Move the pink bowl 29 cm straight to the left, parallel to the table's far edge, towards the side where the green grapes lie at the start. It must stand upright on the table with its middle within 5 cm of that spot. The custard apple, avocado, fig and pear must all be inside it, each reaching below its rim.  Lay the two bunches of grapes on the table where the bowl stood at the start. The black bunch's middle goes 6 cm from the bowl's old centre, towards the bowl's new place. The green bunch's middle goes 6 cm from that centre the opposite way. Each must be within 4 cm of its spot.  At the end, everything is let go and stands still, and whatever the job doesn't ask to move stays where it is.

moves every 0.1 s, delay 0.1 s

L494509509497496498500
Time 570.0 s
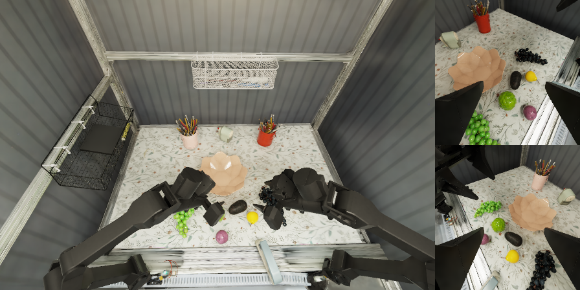C551 R534646316434563541554501584087 L499653320560567544561498421087

L489518517495493496500
L480531530488484492487
L475538538484478488487
L471542543480473485489
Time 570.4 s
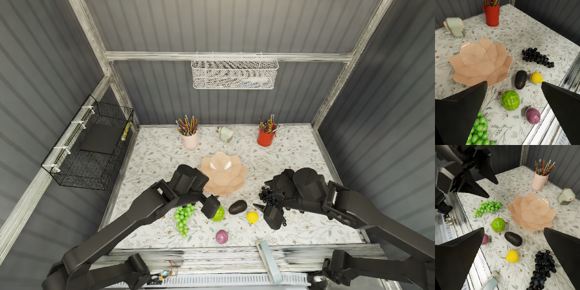C551 R534646316434563541554501584086 L493662328558568546572484432072

L471544543477471483500
L471543543477470483486
L471544544477470483500
L474539540481475486488
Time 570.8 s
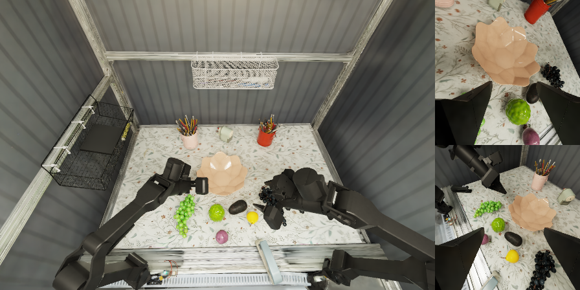C551 R535646316434563542554501584086 L481680346553570548584452477055

L475535536485479488500
L482525526490486492492
L487518520494491495500
L494508510498496498500
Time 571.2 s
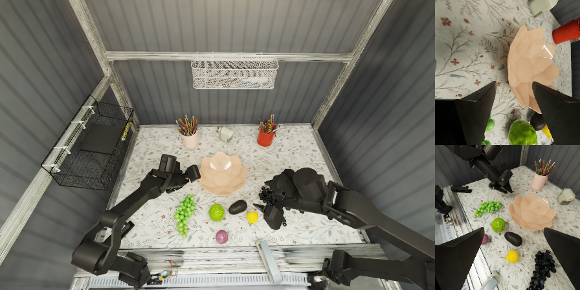C551 R535646316434563542554501584086 L472693359550572548578439510046

L499501504
hold
hold
hold
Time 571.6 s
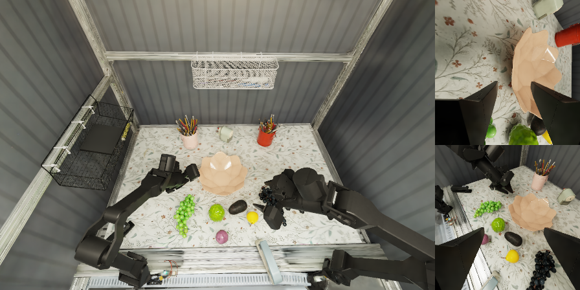C551 R535646316434563542554501584086 L472694360550572548578438512046

hold
L503506506
L508512510
L511516513
L512517513
L513517513
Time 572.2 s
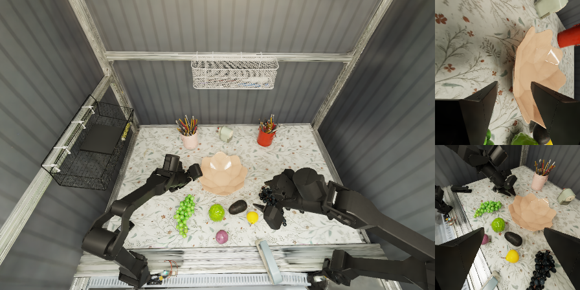C551 R535646316434563542554501584086 L474699364550572548578438512046

L513517513
L511515511
L509512509
L505507505500500500460
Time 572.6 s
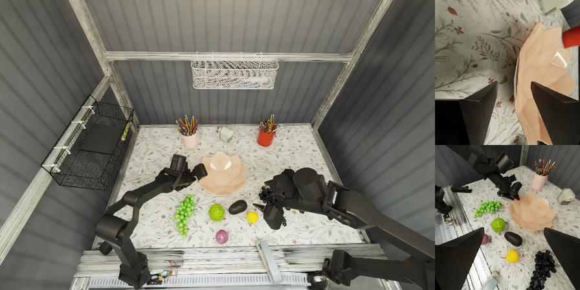C551 R535646316434563542554501584086 L479706368550572548578438512046

L502502502500500500460
L501500500500500500469
L501499500500500500491
hold
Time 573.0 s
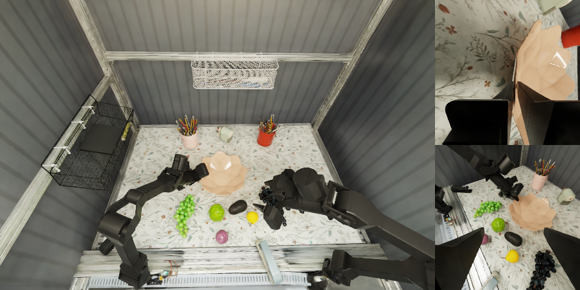C551 R535646316434563542554501584086 L480706369551571548577437511003

hold
hold
L498492498501499496497
L496483496501497492497
L478474489501490494497
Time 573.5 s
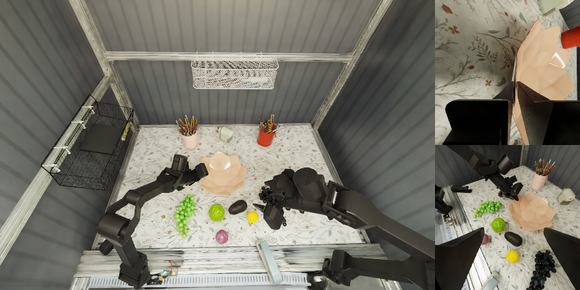C551 R535646316434563542554501584086 L479705369551570549576436513003

L462469484501484497498
L451479481500479499498
L446492480500477499498
L447499479500475499498
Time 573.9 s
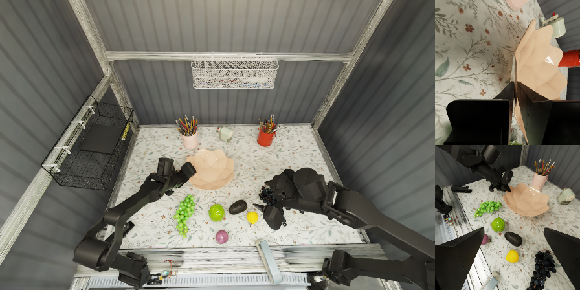C551 R535646316434563542554501584086 L464696362541569560569433529002

L448499479500473499498
L452498480501474498498
L452499481501474499498
L454501484501475499498
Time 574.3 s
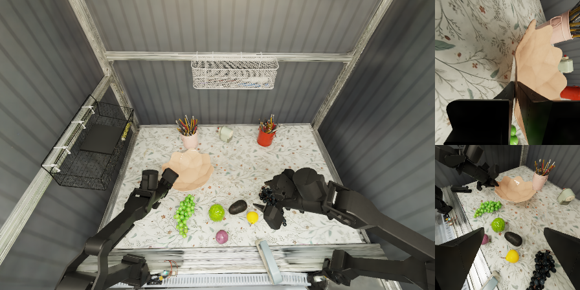C551 R535646316434563542554501584086 L443696354517568571553433552002

L454502487501476499498
L460511490500480499498
L467516493500484499498
L481520497500491500498
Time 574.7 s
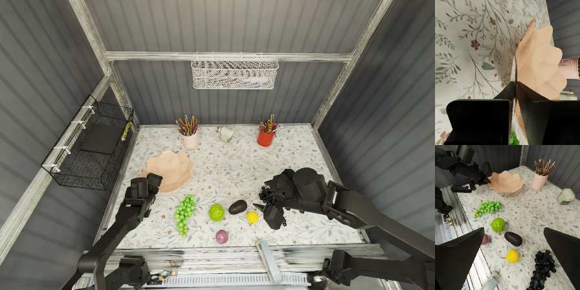C551 R535646316434563542554501584086 L426699349495569573535433566002

L489519500500494500498
L497515502498498501498
L499512502496499502498
L501506502
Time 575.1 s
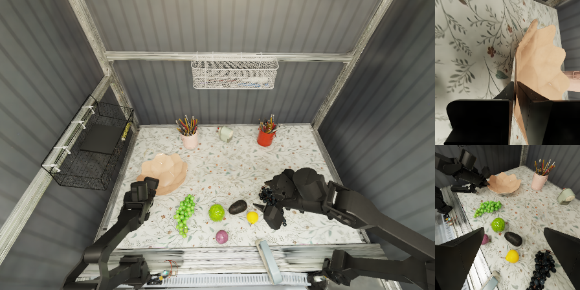C551 R535646316434563542554501584086 L422706349488570571530434569002

L500502501
hold
L501502499
hold
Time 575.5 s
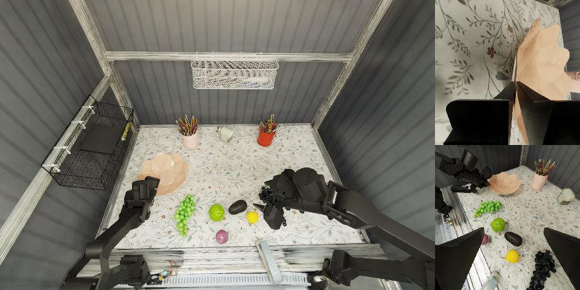C551 R535646316434563542554501584086 L422707350487570570531435570003

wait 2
L500501499500500500536
L500500499500500500536
L500500499500500500529
L500496501501500499507
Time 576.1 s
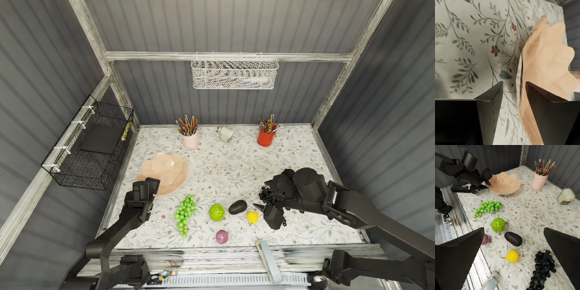C551 R535646316434563542554501584086 L422708348488572569531437571036

L502487491
L504479481
L511471472498512505500
L516466469497523511500
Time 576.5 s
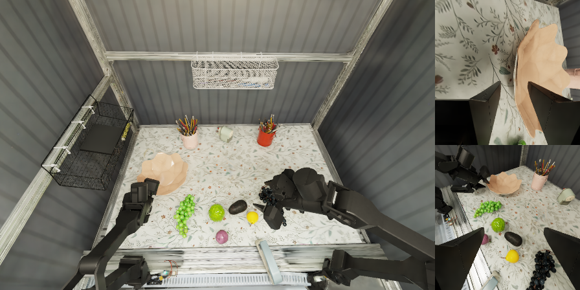C551 R535646316434563542554501584086 L423702344489571569532437570037

L531474477496533515512
L542485485495536516512
L555493488494538516513
L562496487494538516500
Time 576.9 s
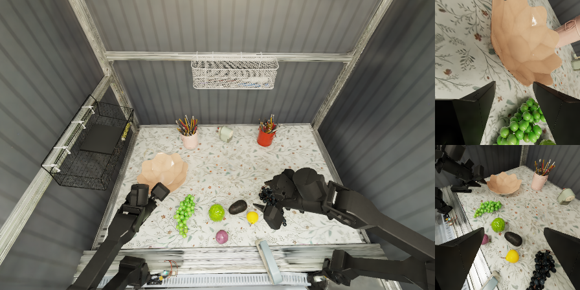C551 R535646316434563542554501584086 L437694335506576565571451550052

L562498487495537516511
L558499489495537516506
L554500490495537516511
L554499489495538516506
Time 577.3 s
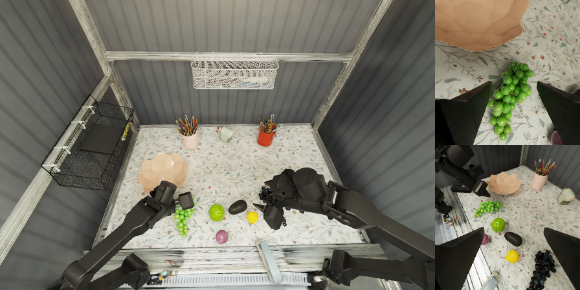C551 R535646316434563542554501584086 L461694330520584551596473508064

L556499488495538516512
L558499488495539516507
L556500489495534514512
L552500490496530513506
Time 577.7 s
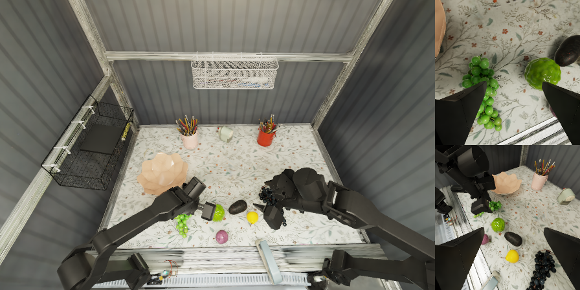C551 R535646316434563542554501584086 L483694325523592532590492458078

L540499493498520509507
L529499495498513505500
L514498497499506502500
L504499499
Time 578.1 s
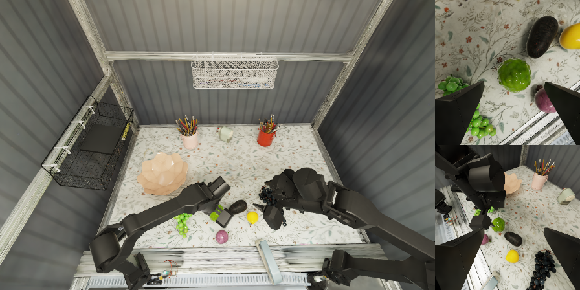C551 R535646316434563542554501584086 L498695322520595522577499436085

hold
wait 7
L502509501
L503518502
L504525502
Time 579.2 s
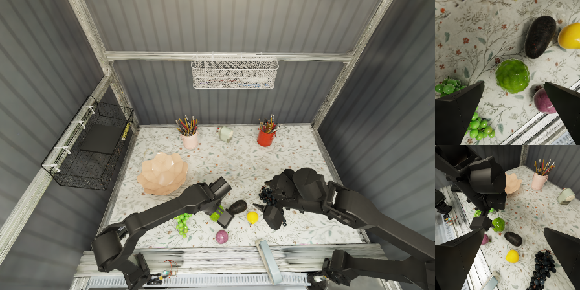C551 R535646316434563542554501584086 L499696322520595522576499435085

L504525503
L505526504
L505526504
L504522503
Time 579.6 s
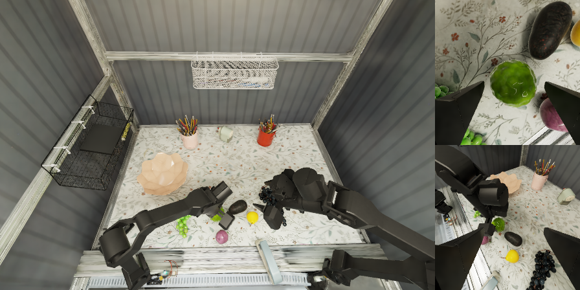C551 R535646316434563542554501584086 L500707323520595522576499435085

L503517502
L501510502501500500460
L501503501501500500460
L500500500500500500460
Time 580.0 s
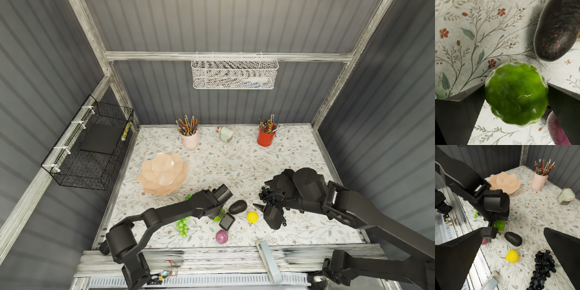C551 R535646316434563542554501584086 L501712324520595523576499435071

L500501500500500500460
L500501500500500500460
L500501499500500501460
hold
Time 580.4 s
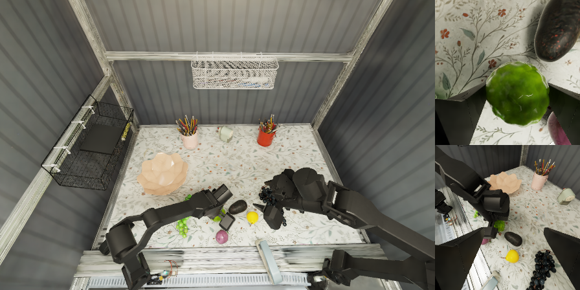C551 R535646316434563542554501584086 L501712324520595523576499435069

hold
hold
hold
L497486501499499500490
L495471503499497500490
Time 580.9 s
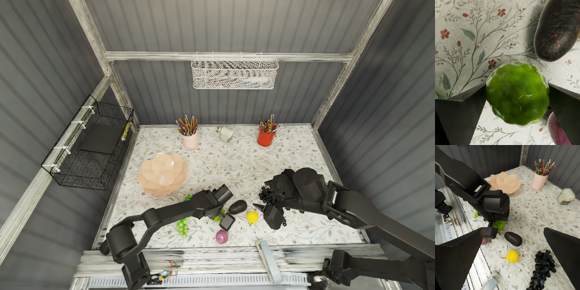C551 R535646316434563542554501584086 L501712324519595523576500435069

L478461519500494499490
L462460534501491499490
L450466543501487500490
L449471544501486501490
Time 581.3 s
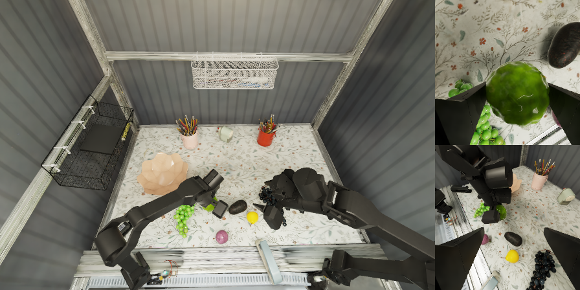C551 R535646316434563542554501584086 L490698333518595524582499443069

L447480546500485500490
L445485548500484500490
L445492548500485500490
L446497548500485500490
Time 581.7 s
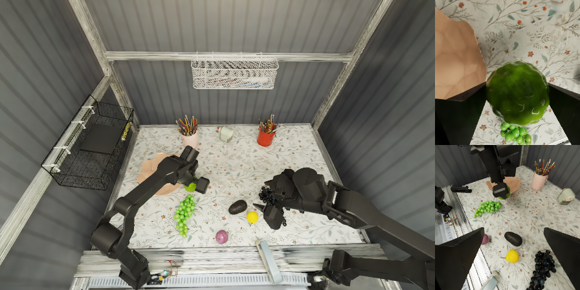C551 R535646316434563542554501584086 L469691352512596527593499462069

L445504549500486500490
L445508548501486500490
L449516545501487500490
L451523544500487500490
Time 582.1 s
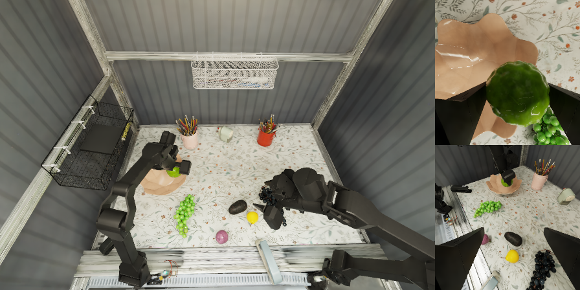C551 R535646316434563542554501584086 L447693371506595529598500482069

L465528533500491500490
L477529523500494500490
L490527512
L496524505
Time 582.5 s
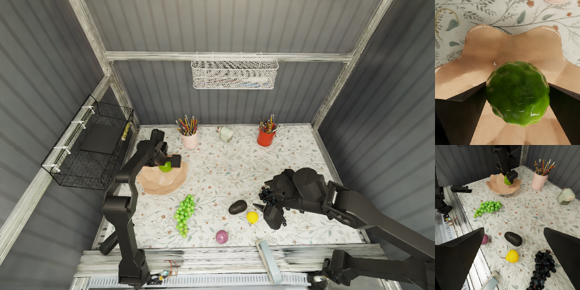C551 R535646316434563542554501584086 L434705383503596529600499494069

L499513501
L501504501
L500499501
hold
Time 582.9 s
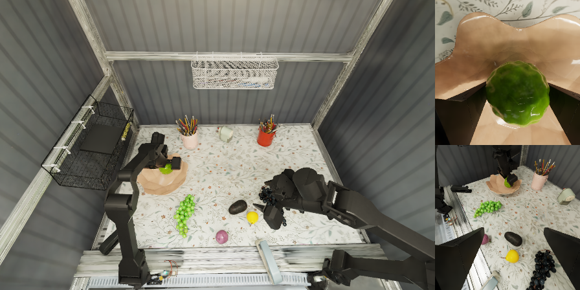C551 R535646316434563542554501584086 L434710384502596529600499494069

hold
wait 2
L500499500501500500518
L500498500501500500518
L500486496500501500517
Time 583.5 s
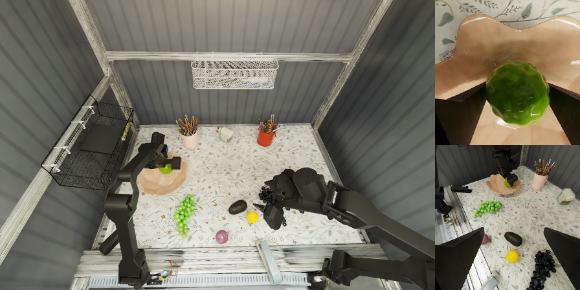C551 R535646316434563542554501584086 L434709384502595530600499494078

L500474494499502500500
L514460486500509501500
L529455479500515501500
L544463472499520501500
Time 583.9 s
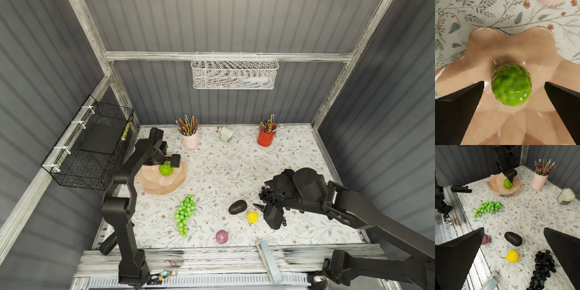C551 R535646316434563542554501584086 L437698380504596529599500486085

L552473468499522501500
L556485466499521501500
L558492466499520501500
L559499466499521501500
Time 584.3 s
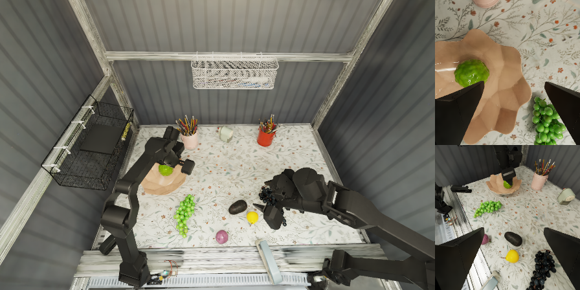C551 R535646316434563542554501584086 L458688368511596525591500458085

L559500466499523501500
L559501466499524502500
L559499466499524501500
L559502466499523501500
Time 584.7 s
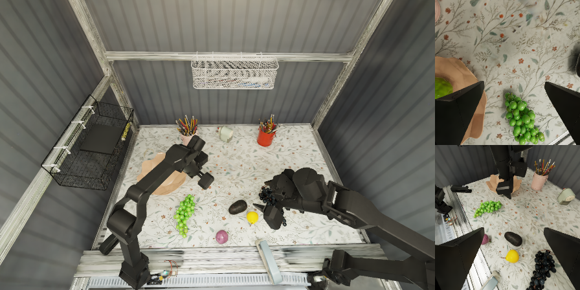C551 R535646316434563542554501584086 L482687354517597519573501431085

L558506466499523501500
L558512467499522501500
L558516467499521501500
L550519471500517500500
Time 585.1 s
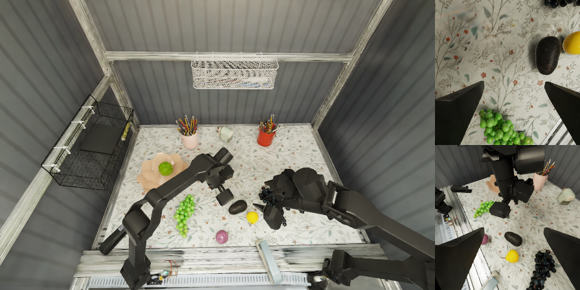C551 R535646316434563542554501584086 L505691340520597511548500412085

L544520474500514500500
L532517482500509500500
L523513487500506500500
L511506494
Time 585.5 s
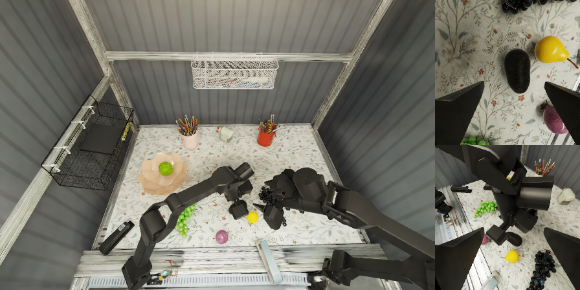C551 R535646316434563542554501584086 L520698330521597507531500405085

L504502498
hold
hold
hold
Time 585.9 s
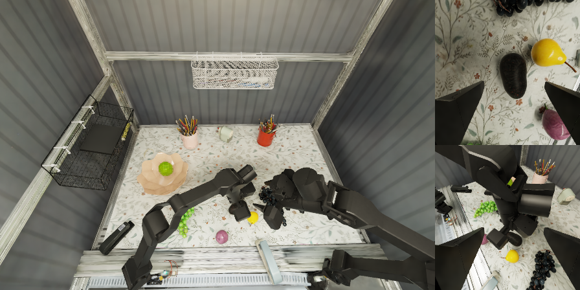C551 R535646316434563542554501584086 L522700329522597507530500405085

hold
L501507500500499500500
L502516499
L503521499500499500500
L502522499
L503521501
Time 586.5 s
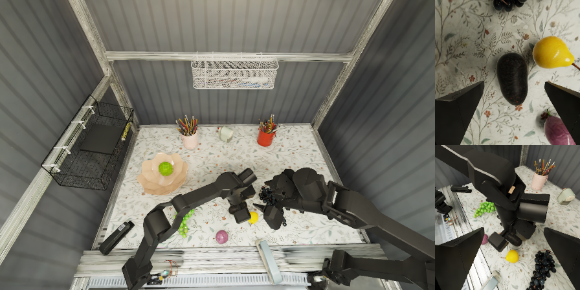C551 R535646316434563542554501584086 L523706329522597506531499405085

L503521501
L503519501
L503516501
L501510500500499500460
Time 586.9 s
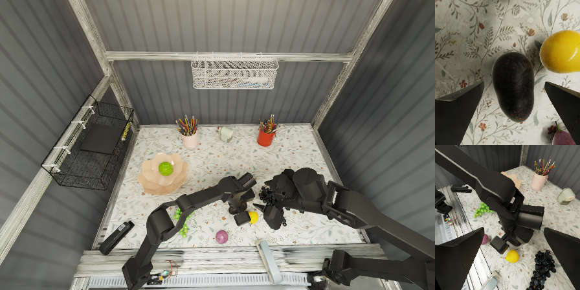C551 R535646316434563542554501584086 L524713329522597506531499405085

L501504499500500500460
L500500500500500500460
L501499500500500500460
L500500500500500500460
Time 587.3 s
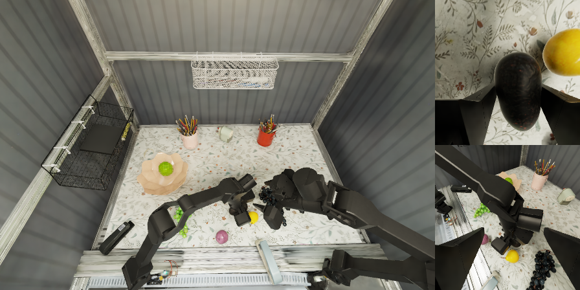C551 R535646316434563542554501584086 L524715329522597507532499405046

L500500500500500500460
L499501499500500501460
hold
hold
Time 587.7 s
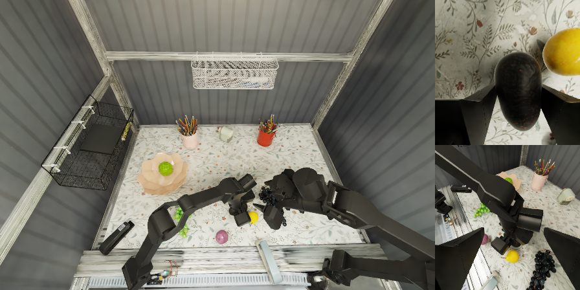C551 R535646316434563542554501584086 L524715329522597507532499405046

hold
hold
L498487500499498500490
L496473500499496500490
L475462508499491500490
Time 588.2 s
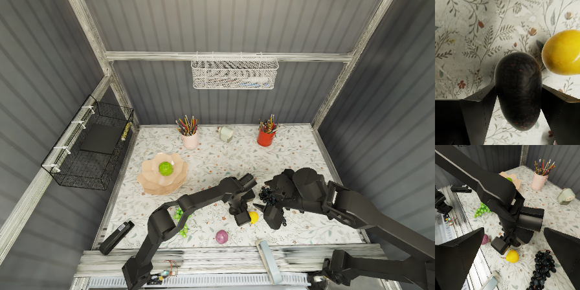C551 R535646316434563542554501584086 L524714329521598507532500405046

L455461514498486501490
L440466518497480503490
L438470518496478503490
L436477518496476503490
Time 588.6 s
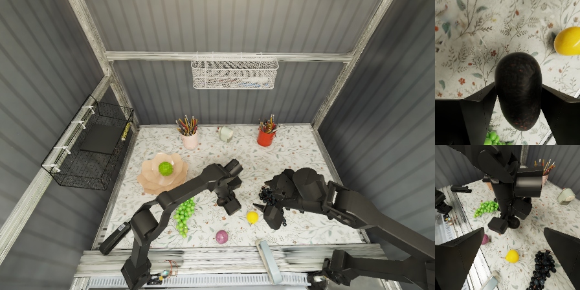C551 R535646316434563542554501584086 L507697335517598508553497415046

L434483520495475503490
L432490520496474503490
L431495520496474503490
L431500520496475503490
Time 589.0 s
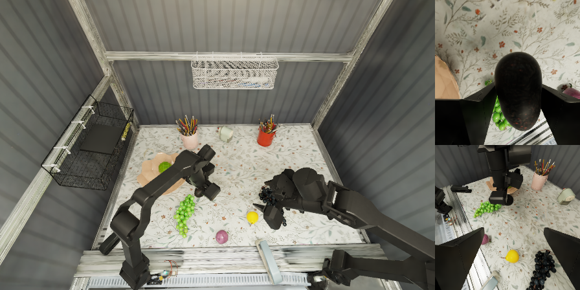C551 R535646316434563542554501584086 L481691343511599507579496438046

L432501520496476503490
L432507521496477503490
L432511521496478503490
L437519519496479503490
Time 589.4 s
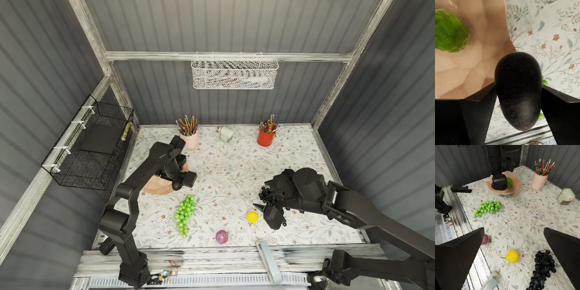C551 R535646316434563542554501584086 L454692352505600504595497468045

L441525518497480503490
L458529513498486502490
L472530509499491501490
L488527504499496500490
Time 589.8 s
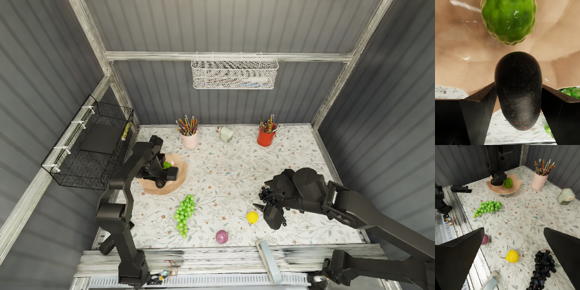C551 R535646316434563542554501584086 L433702359501600501600499491045

L495523502
L498513501
L500504500
hold
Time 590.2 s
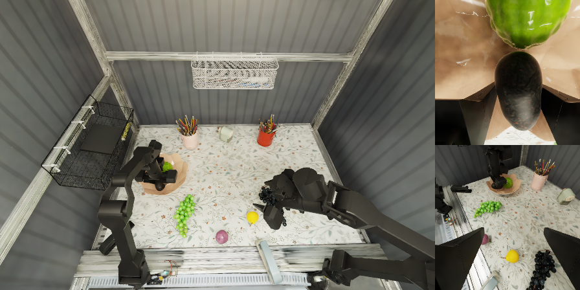C551 R535646316434563542554501584086 L431710359501600500600499494045

hold
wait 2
R512503504500503500500 L499500500500500500526
R524506509500506500500 L500500500500500500526
R542509516500514500500 L500484500501500500525
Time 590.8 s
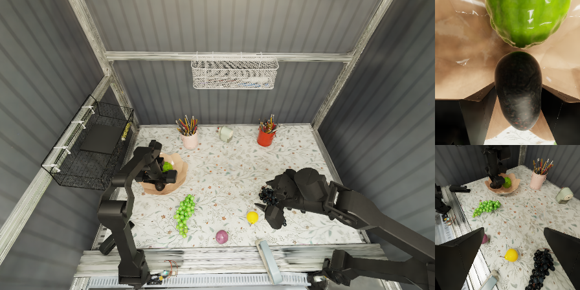C551 R537646317435563543557501582086 L431709359501600500600499494056

R553512519500520500500 L500468499501500500505
R559514521500523500500 L519460492502500499500
R561514523500525500500 L539461484503501498500
R555513520500522500500 L558475479504501497500
